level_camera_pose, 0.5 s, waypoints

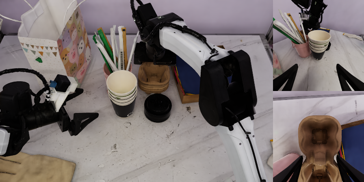R 58 629 613, 3 89 45, 100 -1 -6, 85. L -146 591 410, 82 28 50, 52 -3 -85, 92. Camera 722, -1 79 61, 100 1 0
R514657403503589545600499494085 L464648352582528550552497415092

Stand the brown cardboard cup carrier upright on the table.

R514658403504589545600499494076 L464647352582527550552498415093
